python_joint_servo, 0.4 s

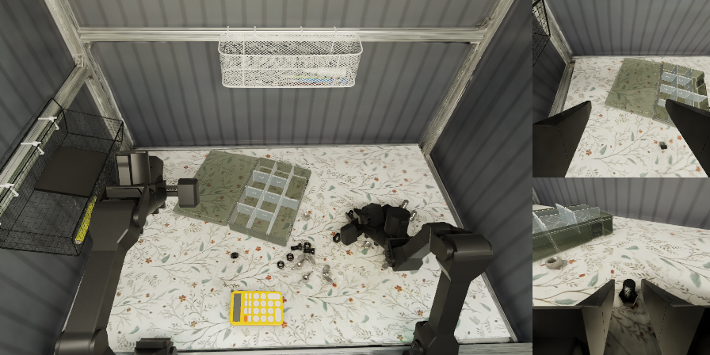R joints 2 116 33 59 -23 -10, 428 -224 32, 83 41 -38, 45 -89 0, 30. L joints -1 69 74 -45 0 0, 349 297 292, 76 -2 -65, -2 -100 1, 86. Camera -116 66 887, 63 -1 -77, -2 -100 0
right.servo_j([0.030, 2.020, 0.569, 1.027, -0.401, -0.175])
right.gripper.move(0.030)
left.servo_j([-0.017, 1.207, 1.285, -0.780, 0.006, -0.007])
left.gripper.move(0.086)

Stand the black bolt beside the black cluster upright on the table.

right.servo_j([0.020, 1.954, 0.549, 0.980, -0.410, -0.179])
right.gripper.move(0.027)
